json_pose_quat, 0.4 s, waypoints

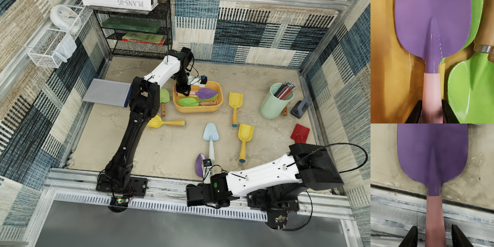R 10 -43 23, 30 7 -95, 25 -97 1, 41. L 486 82 35, 7 -24 -97, -99 -9 -4, 22. Camera -182 46 845, 51 3 -86, 9 -100 2
{"right": {"position": [0.010, -0.043, 0.023], "rotation": [0.016, -0.980, -0.125, -0.154], "gripper": 0.041}, "left": {"position": [0.486, 0.082, 0.035], "rotation": [0.068, 0.731, -0.671, 0.108], "gripper": 0.022}}

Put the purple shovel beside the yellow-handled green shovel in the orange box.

{"right": {"position": [0.010, -0.043, 0.022], "rotation": [0.017, -0.980, -0.125, -0.154], "gripper": 0.042}, "left": {"position": [0.484, 0.081, 0.038], "rotation": [0.067, 0.731, -0.671, 0.108], "gripper": 0.000}}
